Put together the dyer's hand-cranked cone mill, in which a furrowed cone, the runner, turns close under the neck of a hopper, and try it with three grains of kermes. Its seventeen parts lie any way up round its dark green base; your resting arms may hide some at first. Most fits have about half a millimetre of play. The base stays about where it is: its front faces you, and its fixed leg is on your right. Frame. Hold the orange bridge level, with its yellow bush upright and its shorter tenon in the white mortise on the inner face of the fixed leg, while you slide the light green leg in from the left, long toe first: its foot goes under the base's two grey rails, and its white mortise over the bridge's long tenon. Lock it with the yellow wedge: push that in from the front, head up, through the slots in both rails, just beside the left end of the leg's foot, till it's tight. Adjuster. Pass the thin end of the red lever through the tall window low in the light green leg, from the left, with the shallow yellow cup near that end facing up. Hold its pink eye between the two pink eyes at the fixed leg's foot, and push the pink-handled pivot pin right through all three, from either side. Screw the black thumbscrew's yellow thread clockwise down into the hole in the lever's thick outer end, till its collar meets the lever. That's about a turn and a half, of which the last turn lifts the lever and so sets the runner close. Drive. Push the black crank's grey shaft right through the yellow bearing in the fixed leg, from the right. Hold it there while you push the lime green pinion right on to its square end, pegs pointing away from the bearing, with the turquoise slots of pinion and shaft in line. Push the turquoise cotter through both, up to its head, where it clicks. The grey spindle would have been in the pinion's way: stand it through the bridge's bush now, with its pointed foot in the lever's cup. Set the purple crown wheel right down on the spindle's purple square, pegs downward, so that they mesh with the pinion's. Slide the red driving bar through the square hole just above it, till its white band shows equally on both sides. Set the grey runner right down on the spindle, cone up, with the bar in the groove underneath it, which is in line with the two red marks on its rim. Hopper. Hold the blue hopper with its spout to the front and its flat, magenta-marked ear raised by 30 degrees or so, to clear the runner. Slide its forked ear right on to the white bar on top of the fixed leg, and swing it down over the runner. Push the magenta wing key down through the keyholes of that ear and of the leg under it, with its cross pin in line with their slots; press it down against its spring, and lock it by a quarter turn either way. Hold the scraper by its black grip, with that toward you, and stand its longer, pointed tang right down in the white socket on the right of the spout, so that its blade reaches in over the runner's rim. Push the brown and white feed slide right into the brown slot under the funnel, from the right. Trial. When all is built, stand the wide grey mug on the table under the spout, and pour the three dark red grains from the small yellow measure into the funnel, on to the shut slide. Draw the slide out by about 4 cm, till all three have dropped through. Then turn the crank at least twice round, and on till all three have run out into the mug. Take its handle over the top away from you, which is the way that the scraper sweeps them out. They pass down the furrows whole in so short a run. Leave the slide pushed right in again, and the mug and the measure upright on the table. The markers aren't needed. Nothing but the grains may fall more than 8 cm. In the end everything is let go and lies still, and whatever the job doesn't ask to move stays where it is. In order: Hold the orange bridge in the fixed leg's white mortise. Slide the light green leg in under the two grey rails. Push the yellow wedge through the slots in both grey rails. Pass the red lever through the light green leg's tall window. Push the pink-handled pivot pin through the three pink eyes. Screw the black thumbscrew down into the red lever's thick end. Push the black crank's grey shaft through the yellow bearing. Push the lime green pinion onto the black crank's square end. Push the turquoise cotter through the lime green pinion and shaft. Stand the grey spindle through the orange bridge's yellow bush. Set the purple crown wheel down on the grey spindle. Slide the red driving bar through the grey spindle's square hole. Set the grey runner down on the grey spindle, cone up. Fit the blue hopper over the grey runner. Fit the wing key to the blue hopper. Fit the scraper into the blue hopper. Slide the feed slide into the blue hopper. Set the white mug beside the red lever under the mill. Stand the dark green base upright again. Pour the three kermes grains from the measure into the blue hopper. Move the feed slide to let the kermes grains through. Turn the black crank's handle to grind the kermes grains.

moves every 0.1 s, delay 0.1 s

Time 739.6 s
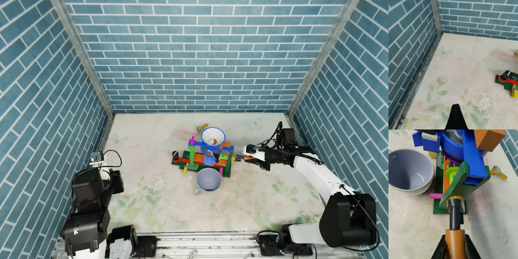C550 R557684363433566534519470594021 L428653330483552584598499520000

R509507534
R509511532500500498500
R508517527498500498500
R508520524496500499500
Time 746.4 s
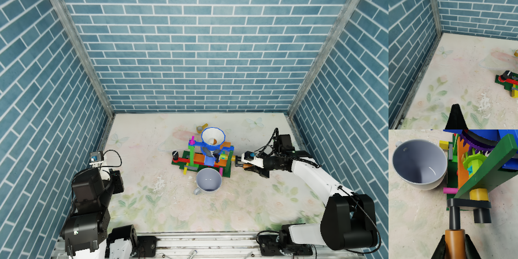C550 R556691356434570528517478596021 L428653330483552584598499520000

R507476542513501500500
R508483545511501500500
R509489548510501500500
R507496545508500501500
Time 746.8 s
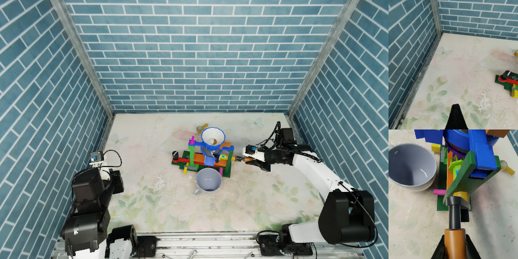C550 R557687361435569530518475595021 L428653330483552584598499520000

R504499538506499502500
R502505531502498503500
R502510526500498503500
R501514520497498504500
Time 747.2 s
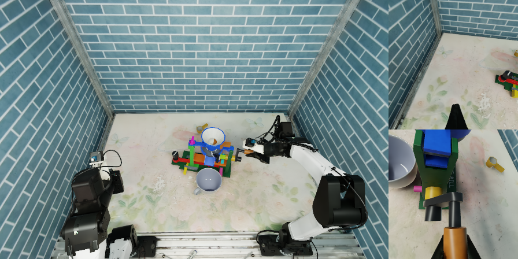C550 R560689373437570533519472594021 L428653330483552584598499520000

R499516515496498505500
R497518508494498505500
R496519503492498506500
R495519497491498507500
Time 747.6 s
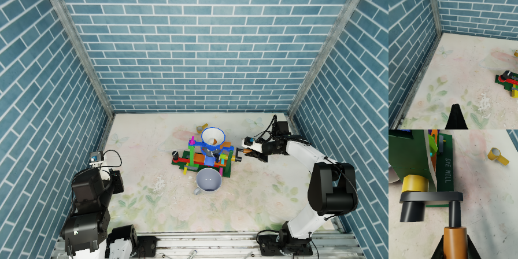C550 R561696377437571530519476595021 L428653330483552584598499520000

R494519493490498507500
R492517487489498508500
R490517483489498508500
R490512484491498508500
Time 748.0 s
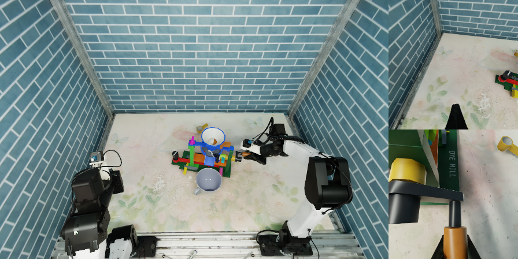C550 R561703376437573525519483597021 L428653330483552584598499520000

R489510481490498508500
R489507481491498508500
R489507480490498508500
R490505481491499508500
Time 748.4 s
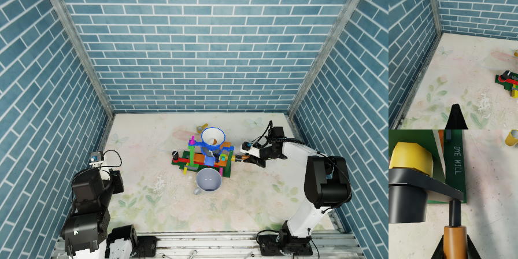C550 R561706374436574523519487597021 L428653330483552584598499520000

R490502482491499508500
R490500482492499508500
R490497485493499508500
R491495489495499508500
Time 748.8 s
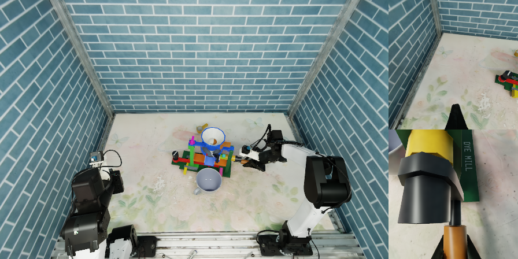C550 R560709369435574517519493598021 L428653330483552584598499520000

R492493492497500507500
R492492492498500507500
R492492494499500506500
R494491497500500506500
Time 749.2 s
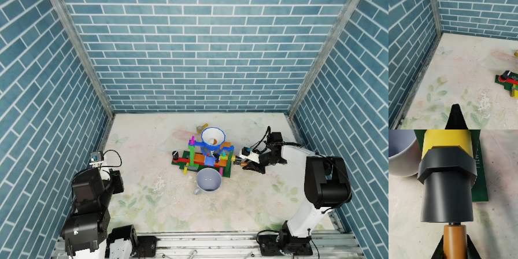C550 R559710366434574515519497598021 L428653330483552584598499520000

R494491500500500505500
R494491501500500505500
R494491501500499505500
R494491501500500505500
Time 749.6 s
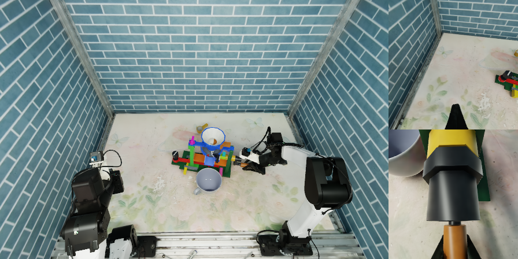C550 R559710366434574514519498598021 L428653330483552584598499520000

R494491501501499505500
R495491502501499505500
R495491502502499505500
R496492503502499504500
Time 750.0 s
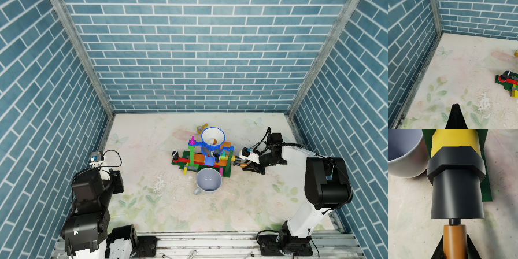C550 R559710365433573513519500598021 L428653330483552584598499520000

R496493504502499503500
R496493504503499503500
R496493505503500503500
R497493505503500503500
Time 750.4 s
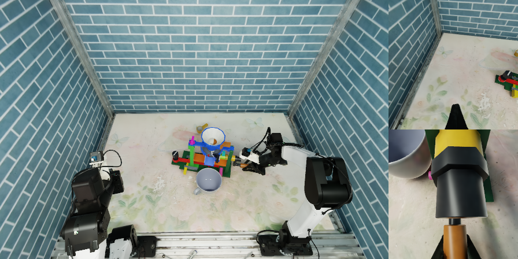C550 R559709364432573513519501598021 L428653330483552584598499520000

R497493505503500503500
R497494505503500503500
R496493500502500503500
R495493496502500503500
R495492491502499502500
R495493485
R497499477
R498504472497500496500
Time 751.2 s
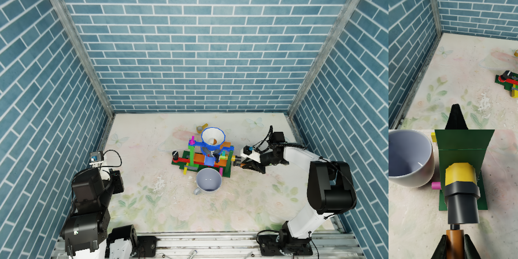C550 R557704364429568517519496598021 L428653330483552584598499520000

R498500473499500496500
R499496476502501495500
R500493482505501494500
R501491488507501493500
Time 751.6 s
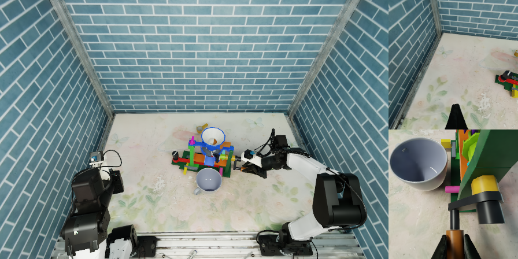C550 R556700358428567518519494598021 L428653330483552584598499520000

R503492495508501492500
R504493501509501491500
R506495506509502491500
R507496510509502490500
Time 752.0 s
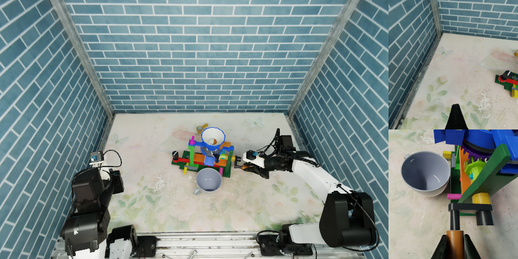C550 R555691355428565525519484597021 L428653330483552584598499520000

R509497516508502490500
R511496521508503490500
R511498525507503490500
R512500528507503490500
